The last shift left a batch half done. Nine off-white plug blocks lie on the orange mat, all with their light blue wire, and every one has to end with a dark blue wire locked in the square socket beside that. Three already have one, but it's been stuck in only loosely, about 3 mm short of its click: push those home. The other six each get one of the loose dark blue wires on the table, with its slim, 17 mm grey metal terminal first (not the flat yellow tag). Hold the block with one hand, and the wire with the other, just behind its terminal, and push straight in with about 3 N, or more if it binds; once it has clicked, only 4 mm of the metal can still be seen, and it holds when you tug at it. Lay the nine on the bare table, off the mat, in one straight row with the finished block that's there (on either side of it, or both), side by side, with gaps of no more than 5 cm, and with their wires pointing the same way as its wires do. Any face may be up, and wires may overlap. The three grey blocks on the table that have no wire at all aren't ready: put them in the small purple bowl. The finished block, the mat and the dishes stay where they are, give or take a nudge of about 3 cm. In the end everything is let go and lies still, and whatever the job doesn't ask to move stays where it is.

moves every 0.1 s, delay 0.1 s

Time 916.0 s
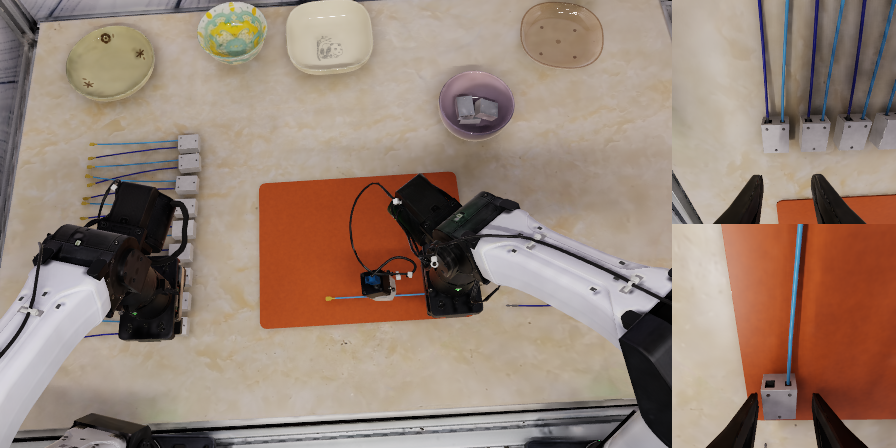C568 R530712306500600500493500600042 L437702297501600502498498600033

R501506498499499500477 L498498495497500501500
R500502500500500500487 L499498498
R500501500500500500495
R500501500500500500495
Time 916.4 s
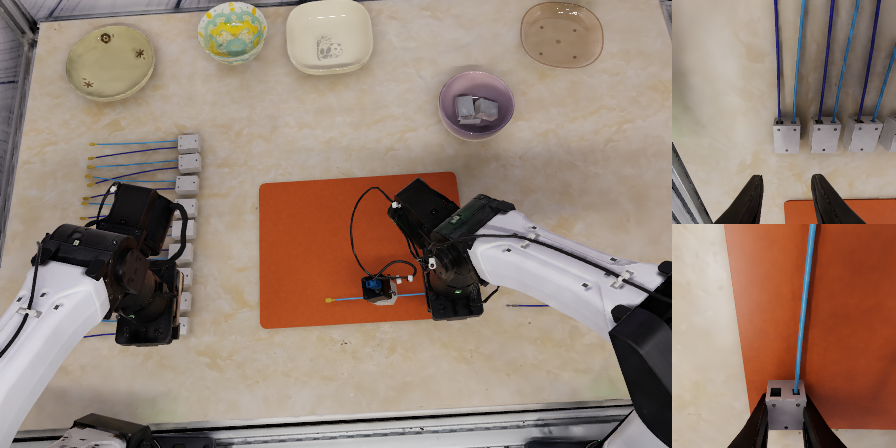C568 R530714305501600499492501600025 L436702295501600499498501600033

R500501500500500500495
R500500500500500500476
hold
R500493500
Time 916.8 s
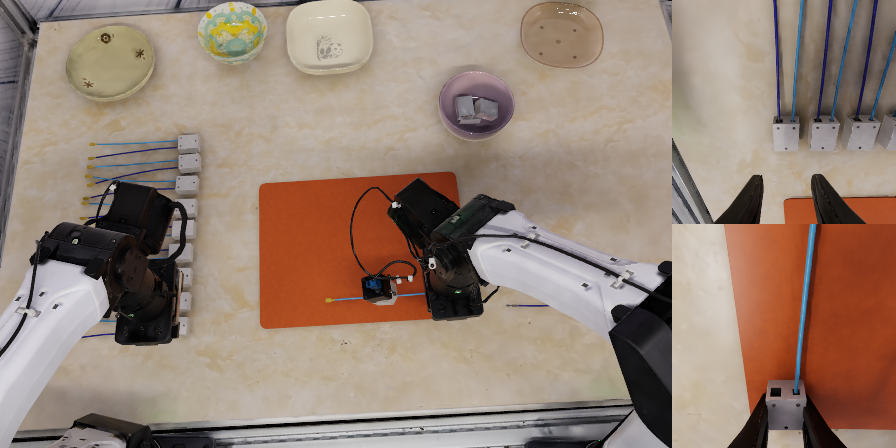C568 R530714305501600499492501600024 L436701295501600499498501600033

R500487500
R500475500
R499464500
R492453506501506501490
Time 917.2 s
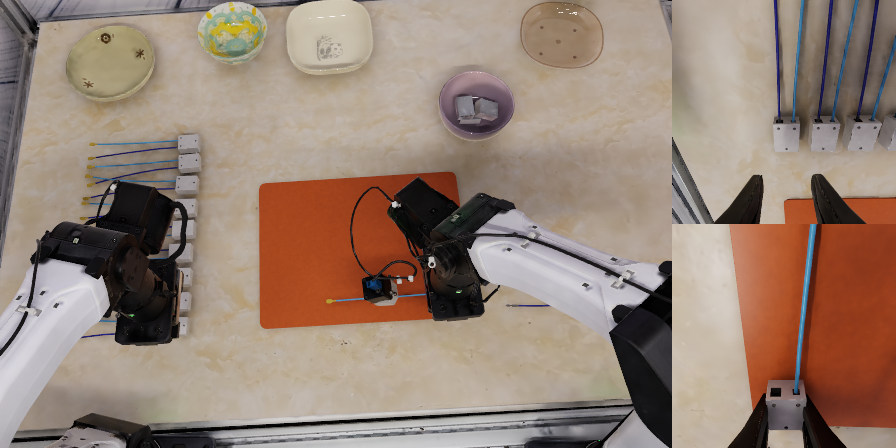C568 R530712305502600498492502600024 L436701295501600499498501600033

R486447509501512501490
R482447509501516501490
R478459508499522500490
R477473507497526498490
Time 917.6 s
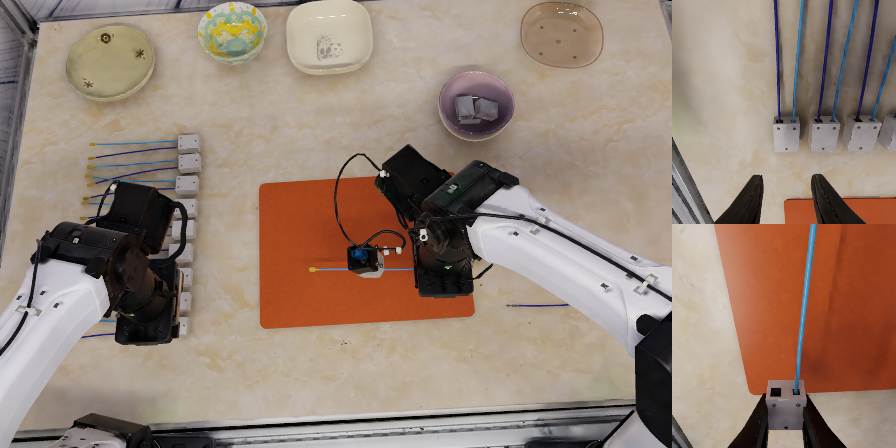C568 R524698310498600502501498600024 L436701295501600499498501600033

R475488508495529497490
R474494510496531498490
R472494512497532498490
R471493514498533499490
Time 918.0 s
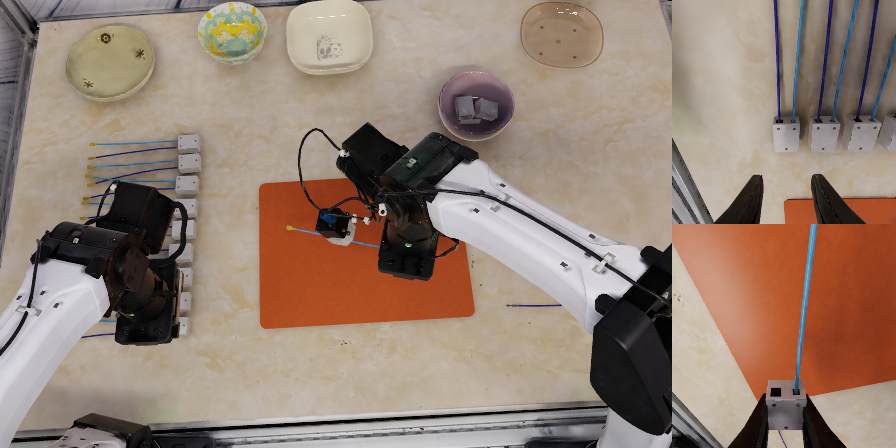C568 R515696315500600500525500597024 L436701295501600499498501600033

R469494514499533500490
R470497513499533500490
R482511506498526499490
R492525500498519499490
